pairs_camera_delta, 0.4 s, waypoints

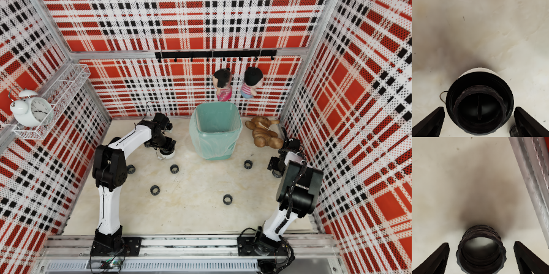R 382 173 957, 13 39 91, 92 30 -26, 80. L -220 59 1017, 10 42 90, 95 24 -22, 80. Camera 890, -2 -63 -78

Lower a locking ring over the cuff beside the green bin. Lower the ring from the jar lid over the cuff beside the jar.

R: position x=-4 y=+5 z=-6 rotation rx=-1.0 ry=-0.2 rz=+0.1 grip=+1 | L: grip=-1
